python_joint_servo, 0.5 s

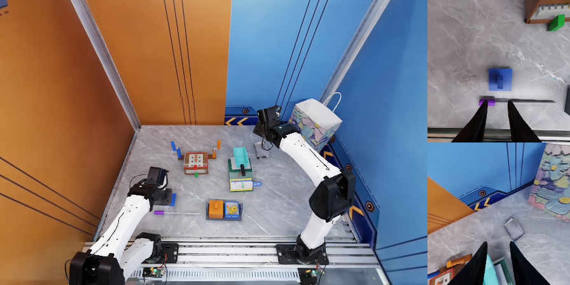R joints 22 104 98 -39 23 39, 483 -180 262, 76 -12 -64, -34 -91 -23, 36. L joints -8 58 37 -50 -4 -7, 209 287 93, 34 2 -94, 0 -100 -2, 32. Camera -124 54 879, 64 1 -76, 1 -100 0
right.servo_j([0.392, 1.813, 1.708, -0.678, 0.407, 0.678])
right.gripper.move(0.036)
left.servo_j([-0.135, 1.007, 0.647, -0.873, -0.062, -0.114])
left.gripper.move(0.032)

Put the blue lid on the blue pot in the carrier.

left.servo_j([-0.130, 1.011, 0.637, -0.851, -0.036, -0.101])
